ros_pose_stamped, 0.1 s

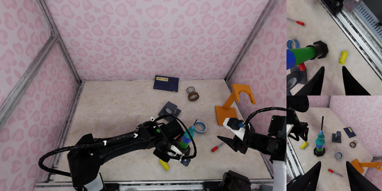R 171 -247 289, 62 52 -58, 76 -57 31, 61. L 134 -43 132, -5 -38 -92, -76 61 -21, 44. Camera -108 85 871, 63 -1 -78, -1 -100 0
right_pose: {position: {x: 0.1711, y: -0.2469, z: 0.2894}, orientation: {x: -0.762, y: -0.458, z: -0.453, w: 0.071}}
right_gripper: {position: 0.0607}
left_pose: {position: {x: 0.1338, y: -0.0428, z: 0.1319}, orientation: {x: 0.409, y: -0.891, z: 0.168, w: 0.104}}
left_gripper: {position: 0.0441}

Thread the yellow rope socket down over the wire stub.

right_pose: {position: {x: 0.1711, y: -0.2468, z: 0.2894}, orientation: {x: -0.761, y: -0.458, z: -0.453, w: 0.072}}
right_gripper: {position: 0.0612}
left_pose: {position: {x: 0.1216, y: -0.0211, z: 0.1080}, orientation: {x: 0.347, y: -0.934, z: 0.069, w: 0.042}}
left_gripper: {position: 0.0446}
